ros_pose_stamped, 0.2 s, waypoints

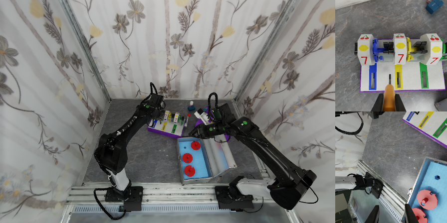R 217 -62 296, 15 73 -67, 34 -67 -66, 32. L 416 118 203, 54 -20 -82, -33 -94 1, 15. Camera -127 73 901, 63 -1 -77, -1 -100 1
right_pose: {position: {x: 0.2171, y: -0.0617, z: 0.2962}, orientation: {x: -0.904, y: -0.127, z: -0.138, w: 0.384}}
right_gripper: {position: 0.0315}
left_pose: {position: {x: 0.4156, y: 0.1179, z: 0.2026}, orientation: {x: 0.939, y: -0.160, z: 0.299, w: 0.054}}
left_gripper: {position: 0.0148}

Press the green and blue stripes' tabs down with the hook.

right_gripper: {position: 0.0319}
left_pose: {position: {x: 0.4032, y: 0.0901, z: 0.2019}, orientation: {x: 0.942, y: -0.147, z: 0.297, w: 0.050}}
left_gripper: {position: 0.0000}
